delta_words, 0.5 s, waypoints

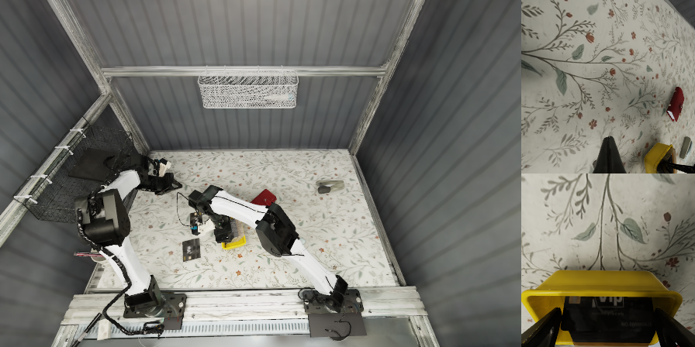R -143 835 377, 11 99 2, -26 1 97, 85. L -367 787 566, 55 73 40, 80 -60 0, 0. Camera 886, 0 78 63, 100 1 0

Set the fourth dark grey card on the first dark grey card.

R right 3 near 1 tipright 1 close 3 L right 0 tipaway 0
